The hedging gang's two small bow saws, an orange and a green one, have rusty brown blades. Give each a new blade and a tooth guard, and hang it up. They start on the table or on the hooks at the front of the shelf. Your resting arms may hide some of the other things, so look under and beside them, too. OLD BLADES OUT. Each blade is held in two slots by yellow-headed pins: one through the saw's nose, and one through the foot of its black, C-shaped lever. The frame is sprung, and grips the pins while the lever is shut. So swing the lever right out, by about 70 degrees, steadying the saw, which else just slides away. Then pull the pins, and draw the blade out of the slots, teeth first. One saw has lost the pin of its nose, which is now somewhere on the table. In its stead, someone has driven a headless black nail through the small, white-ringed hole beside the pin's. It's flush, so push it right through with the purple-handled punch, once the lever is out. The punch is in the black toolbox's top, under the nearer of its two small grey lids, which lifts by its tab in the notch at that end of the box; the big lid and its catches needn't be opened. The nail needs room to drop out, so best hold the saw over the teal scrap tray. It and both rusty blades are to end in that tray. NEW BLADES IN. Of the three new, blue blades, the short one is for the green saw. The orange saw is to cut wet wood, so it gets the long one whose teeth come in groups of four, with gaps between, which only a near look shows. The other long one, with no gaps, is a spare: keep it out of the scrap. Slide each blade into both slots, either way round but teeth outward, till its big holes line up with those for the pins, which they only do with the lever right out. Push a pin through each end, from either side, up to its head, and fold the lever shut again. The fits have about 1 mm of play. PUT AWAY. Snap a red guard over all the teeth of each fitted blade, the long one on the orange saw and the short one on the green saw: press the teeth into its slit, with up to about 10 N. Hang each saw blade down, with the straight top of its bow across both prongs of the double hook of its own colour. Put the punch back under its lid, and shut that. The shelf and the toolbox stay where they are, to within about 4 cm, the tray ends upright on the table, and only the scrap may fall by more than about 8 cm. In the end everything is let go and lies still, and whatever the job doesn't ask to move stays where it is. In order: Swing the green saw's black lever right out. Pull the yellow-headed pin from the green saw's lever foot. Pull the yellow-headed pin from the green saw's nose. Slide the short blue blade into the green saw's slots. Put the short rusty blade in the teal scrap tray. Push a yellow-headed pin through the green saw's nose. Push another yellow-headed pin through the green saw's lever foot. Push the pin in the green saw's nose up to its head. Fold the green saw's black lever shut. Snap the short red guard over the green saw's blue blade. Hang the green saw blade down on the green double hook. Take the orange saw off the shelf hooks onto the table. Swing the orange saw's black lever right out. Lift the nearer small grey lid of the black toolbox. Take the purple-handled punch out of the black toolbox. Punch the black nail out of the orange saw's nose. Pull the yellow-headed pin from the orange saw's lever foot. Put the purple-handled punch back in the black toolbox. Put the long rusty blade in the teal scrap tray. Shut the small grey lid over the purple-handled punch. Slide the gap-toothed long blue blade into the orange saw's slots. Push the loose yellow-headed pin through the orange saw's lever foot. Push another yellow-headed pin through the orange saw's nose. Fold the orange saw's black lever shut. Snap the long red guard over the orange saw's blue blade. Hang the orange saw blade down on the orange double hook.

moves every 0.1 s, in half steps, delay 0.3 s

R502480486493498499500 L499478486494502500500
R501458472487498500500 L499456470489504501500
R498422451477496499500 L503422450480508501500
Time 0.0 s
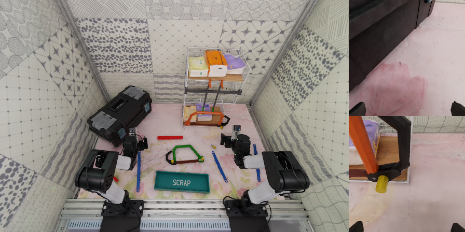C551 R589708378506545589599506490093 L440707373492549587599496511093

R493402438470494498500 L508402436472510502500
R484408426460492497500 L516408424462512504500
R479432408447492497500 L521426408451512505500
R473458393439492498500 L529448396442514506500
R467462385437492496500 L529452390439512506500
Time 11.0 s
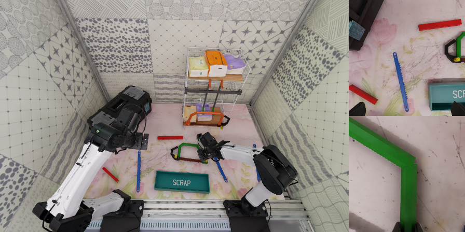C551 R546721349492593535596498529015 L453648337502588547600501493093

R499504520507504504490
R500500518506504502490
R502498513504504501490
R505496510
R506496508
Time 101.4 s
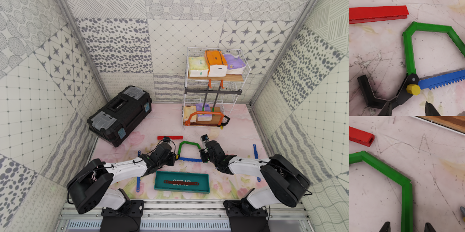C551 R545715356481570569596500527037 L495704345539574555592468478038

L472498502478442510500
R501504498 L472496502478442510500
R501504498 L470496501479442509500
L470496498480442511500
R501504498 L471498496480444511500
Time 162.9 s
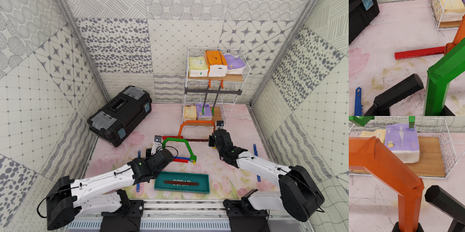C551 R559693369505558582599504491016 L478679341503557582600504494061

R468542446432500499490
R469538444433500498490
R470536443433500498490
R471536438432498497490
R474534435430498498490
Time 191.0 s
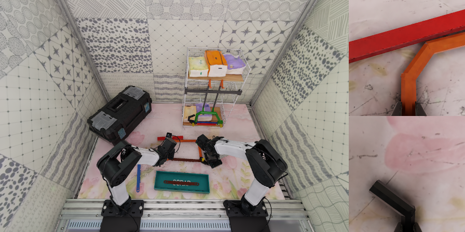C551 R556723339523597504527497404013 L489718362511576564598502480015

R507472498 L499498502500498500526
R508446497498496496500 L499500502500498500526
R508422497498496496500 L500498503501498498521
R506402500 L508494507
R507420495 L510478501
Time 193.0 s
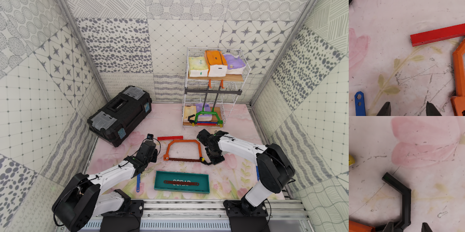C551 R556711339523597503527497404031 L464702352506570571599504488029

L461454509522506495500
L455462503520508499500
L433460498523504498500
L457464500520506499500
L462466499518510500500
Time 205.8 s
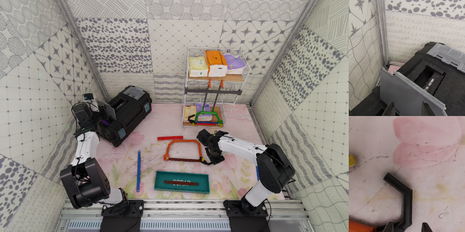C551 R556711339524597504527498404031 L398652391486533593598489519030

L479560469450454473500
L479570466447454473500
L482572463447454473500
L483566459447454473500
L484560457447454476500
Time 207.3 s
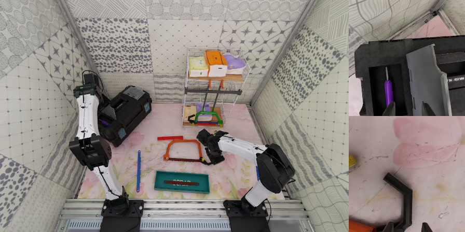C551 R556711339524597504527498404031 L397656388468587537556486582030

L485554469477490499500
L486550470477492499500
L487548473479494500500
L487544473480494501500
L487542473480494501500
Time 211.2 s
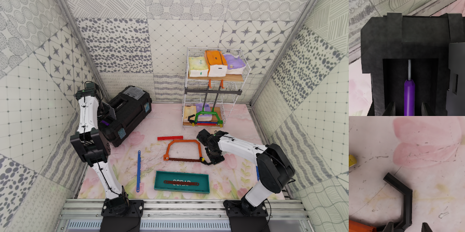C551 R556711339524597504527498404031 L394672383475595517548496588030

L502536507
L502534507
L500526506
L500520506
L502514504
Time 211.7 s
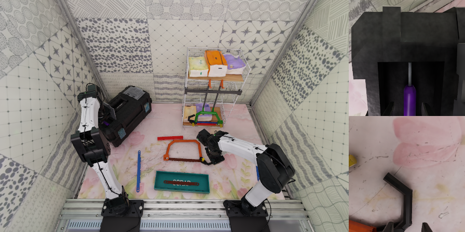C551 R556711339524597504527498404031 L394676383476596516548497588030

L503514503
L502516501
L503516500
L503514500
L502510501
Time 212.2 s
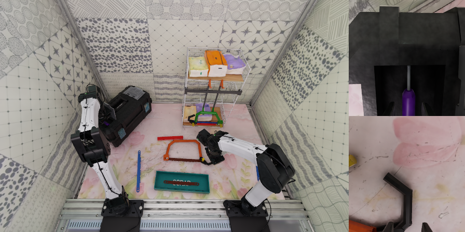C551 R556711339524597504527498404031 L394677384476596517548497588030

L502506501
L499504502
L500504500
L500506500
L500504500
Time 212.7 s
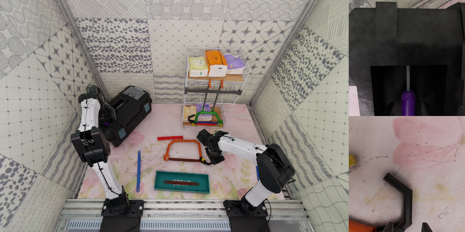C551 R556711339524597504527498404031 L394678384477596517548496588030

L500504500
L500504500
L500504500
L500504500
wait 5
R490494502508500507510 L500500500500500500470
R480488504512500513510 L500500500500500500470
R467476508524498524506 L500500500500500500488
R453462518537498534500 L500500500500500500489
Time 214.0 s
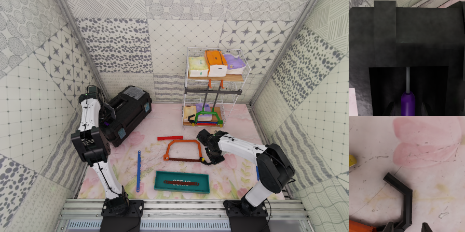C551 R556711339524597504527498404033 L394679384477596516548497588022

R446456522543500539500 L500500500500500500489
R441454529546500542500
R439458532546502542500
R437456533546502542500
R436452535547502543500 L500484500
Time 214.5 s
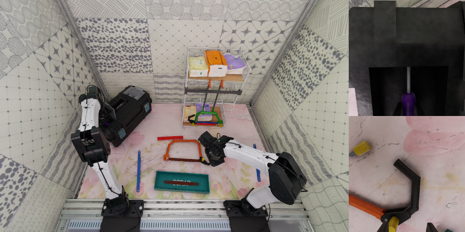C551 R551707339511598519529515405041 L394679384477596516548497588013

R437448536549502545500 L500468500
R436444537550502546500 L501444498
R439438540553504546500 L504424495
R441436541550504543500 L525428471
R446436541547506540500 L546442447
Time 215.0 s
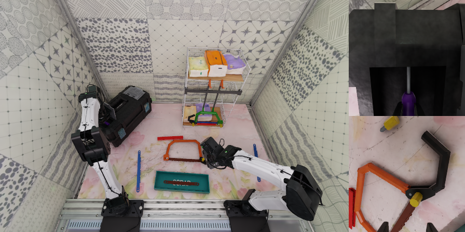C551 R542702340490591540524541412041 L394677385477596516548497588013

R452438540544506538500 L557458433493502496490
R456438536541506538500 L571450429
R457436534540504537500 L576442436
R456432533541504538500 L580448437509498502490
R464438530534504532500 L559458456507498504490
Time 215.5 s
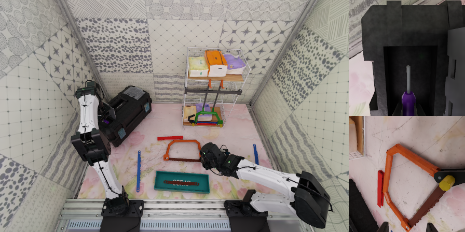C551 R535697342474579556516561422041 L397669381478596515549498587013

R465438528534504532500 L560472467509498505490
R465434528535504533500 L567482481512498505490
R462434526538504535500 L579488478512500505490
R469438524534504532500 L566480488515500505490
R468436525534504532500 L562476493519498503490
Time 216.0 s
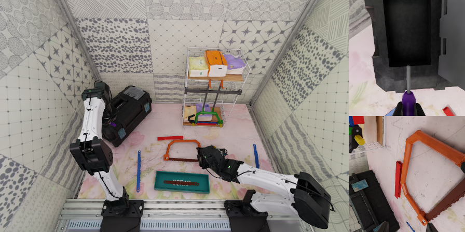C551 R529693344464565567507574433041 L412664371479597516552497585013

R466436524535504533500 L563478494519498503490
R465438523537502534500 L574484490517498504490
R470442519532502530500 L563482494516500503490
R472434521534502532500 L562482493517498502490
R467426519537502534500 L562482493517496502490
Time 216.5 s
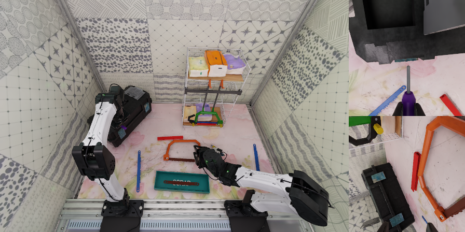C551 R524689346457550575497582443041 L427665369480596519556495583013

R466428518538502535500 L576484489519498503490
R473434516532502530500 L563482491517498502490
R476428516535502533500 L560484491517498502490
R474424515537502534500 L559482493517496502490
R471426512538502535500 L572484490517498502490
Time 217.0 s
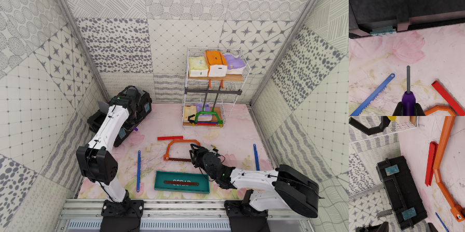C551 R519687347452536580488588453041 L443667367481595524561492579013

R478430510534502532500 L560482491516498500490
R481422510537502534500 L558486491516496500490
R482420508537502537500 L560490491516496500490
R478424507538500538500 L573492492517498502490
R483428504532500533500 L562494493513500500490
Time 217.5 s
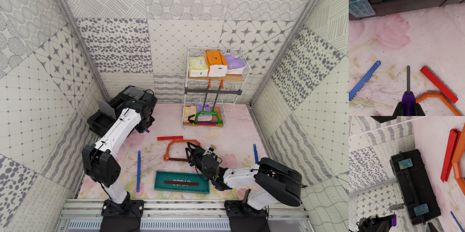C551 R515684349449522583480591463041 L457667366482594529564489576013

R492424503528502529500 L559498496511498502490
R496422502523502525500 L562502498511496502490
R499432502519502521500 L575500499513498503490
R497444503517502517500 L565492501514498499490
R496450502514500515500 L563486504517498499490
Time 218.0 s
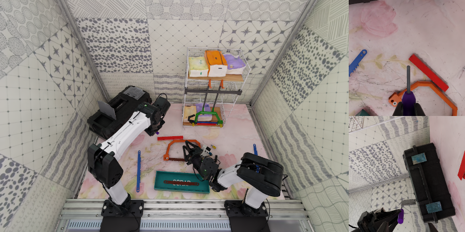C551 R512681350447506585470592475041 L471668364483592534566485573013

R496456502512500513500 L566484504517498499490
R497470500508500509500 L575486501517500499490
R498482499505500507500 L567488499514500499490
R500492500 L554490499513498500490
L544486504513496500490
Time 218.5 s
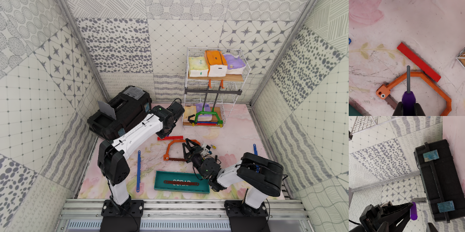C551 R511675350448498585464591481041 L486670362484591539569483570013

L539484504513496500490
L536486502511498499490
L528488498510498501490
L523486501510498501490
L520486501510498501490
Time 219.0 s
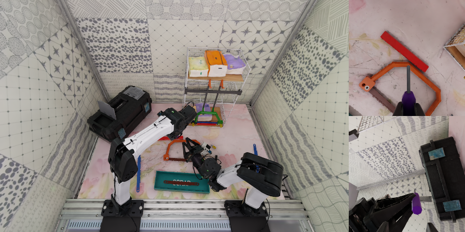C551 R511672350448495585462591482041 L497671362485589543571479568013

L518486500507498501490
L518486500507498501490
L518486500507498501490
L510488498506498502490
L503488497506498502490
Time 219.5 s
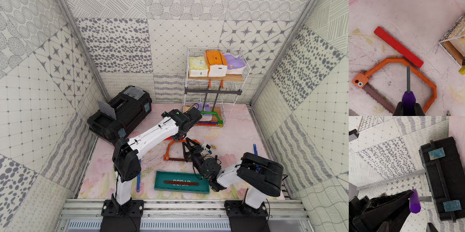C551 R511672350448494585462591482041 L502672362486589544571478567013

L498488499506498502490
L497486497506498502490
L497488497506498502490
L497486497506498502490
L497488497
L497490497
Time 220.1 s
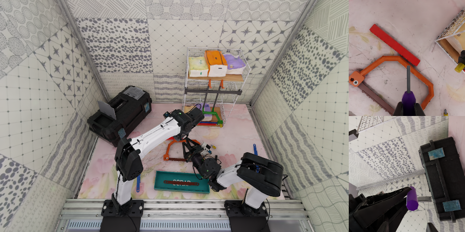C551 R511673350448495585462591482041 L504672362486588545571477566013

L497490500
L498490499
L500492500
L500494500
L500496500
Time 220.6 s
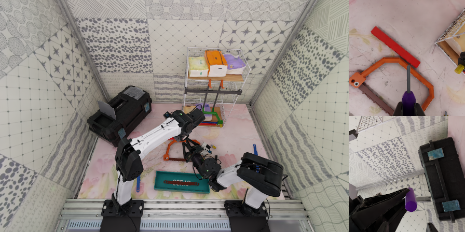C551 R511673350448495585462591482041 L504671362485587547571477566013

L501496498
L501496498
L500496500
L500496500
L500496500
L500496500
L500496500
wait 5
R496498507
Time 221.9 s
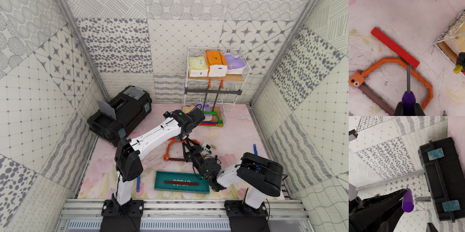C551 R511673350448495585462591482041 L504670362485587547571476566013

R493498518500498500500
R489500525
R489502528
R488504524
R487502518
R490502515
R491502513
R491504513
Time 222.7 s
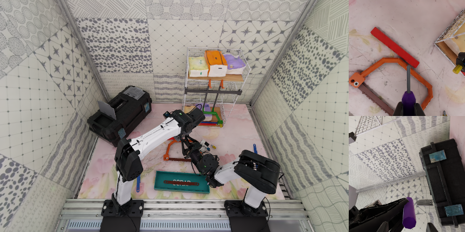C551 R510672355448495586461591482041 L504670362485587547571476566013

R490504515
R492502512
R495502506
hold
hold
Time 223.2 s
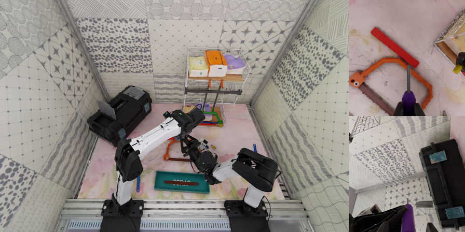C551 R508673358448495585462591482041 L504670362485587547571476566013

hold
R497500500500498497460
R497500500501498498460
R499500502500498500481
R500500500500498500486
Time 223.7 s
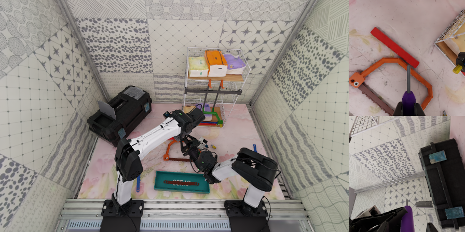C551 R508673359448495585462591482041 L504670362485587547571476566013

R500500500500500500486
R500500500500500500486
hold
hold
hold
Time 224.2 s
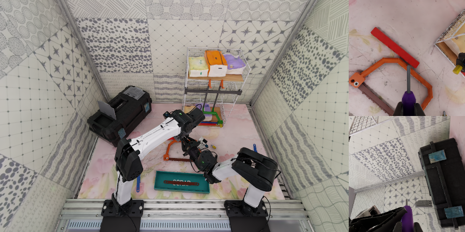C551 R508673359447495585462591481014 L504670362485587547571476567013

hold
L501500498500500500531
L501500498500500500531
L501500498500500500523
hold
L502482489
L504466480
R514500475 L507458474500508503500
R528504453 L504464471499516507500
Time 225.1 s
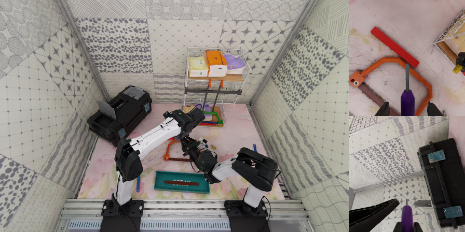C551 R508673359447496584463591481014 L504670361485587547571476567042

R549506434497498492490 L494492482498528511500
R561496426496496489490 L492506493498540514500
R564484444494492479490 L495522506501548514500
R560498464489490467490 L505532515502554513500
R555522476482486450490 L510538525504554511500
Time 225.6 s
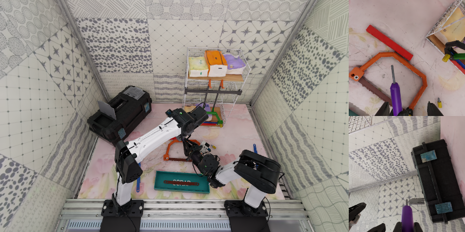C551 R512676352445500584466592478014 L507663358490586550576474559042

R554548480476484439490 L515538529505556510500
R549570476471480433490 L516534530505556507500
R548574475468480433490 L515534529506558508500
R546564474470478434490 L515532529506558508500
R547554469470476437490 L516532527508558507500
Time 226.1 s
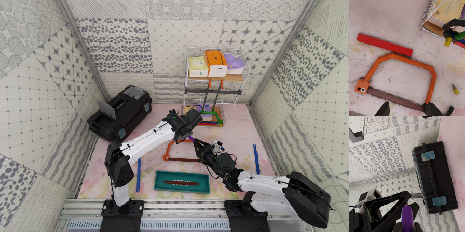C551 R524668347442510581480594474014 L506668359501586551593480532042

R551550468471476438490 L518532526506558505500
R553548466473476440490 L518532526506558505500
R553548463471476441490 L519530524506560505500
R554542462473476442490 L517532523507560504500
R555536463474476444490 L519536521506560505500
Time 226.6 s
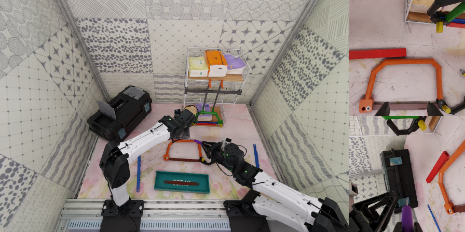C551 R534674345443538573511591460014 L507674363512586549599485503042

R558530463476476445490 L516538522508560507500
R560530464476476445490 L519538521508560507500
R561530463475476447490 L517548520505560507500
R563528464475476447490 L517558520503560508500
R564526463475476447490 L516566519502560510500
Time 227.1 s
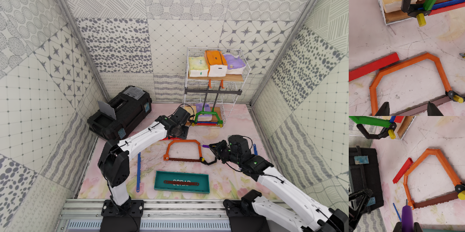C551 R544678342453565560542576450014 L508678368525586545594488469042

R565524464475476447490 L516566519501560511500
R567522462476476445490 L516562519501560508500
R571520466477478444490 L517556520502560507500
R574516466477478444490 L517548520503560505500
R577514469477480444490 L517546517503560505500
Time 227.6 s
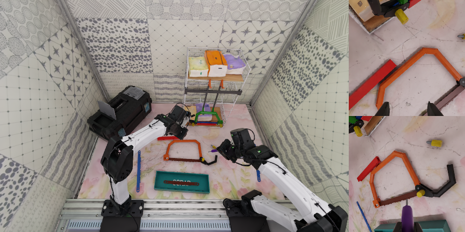C551 R555682339469584544567552447014 L510683372535586537579494439042

R577514469477480444490 L514548515502560507500
R578512467477482444490 L511552512499560507500
R581510467477482444490 L508556509498560509500
R563504473484486457490 L506556508496560507500
R544500480491490471490 L505558504496560507500
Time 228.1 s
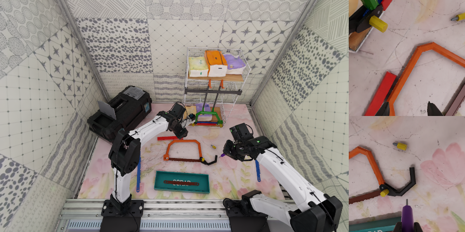C551 R568685335494596528586520452014 L514689377542587525551500414042

R527498484494494482490 L504558501496560507500
R520496489498498487490 L501560498495560509500
R516496490498498490490 L502562494492544506500
R515496492498500490490 L501560490492528503500
R512496492498500493490 L499558486490514502500
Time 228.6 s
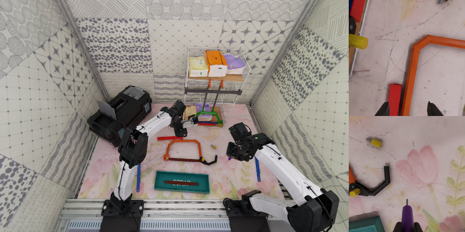C551 R575686332509597521591501458014 L517695381544589512519504402042

R510496495 L499552489490508499500
R505498497 L501556490490506499500
L503560490489504498500
L504564493487504500500
L505562491487502500500
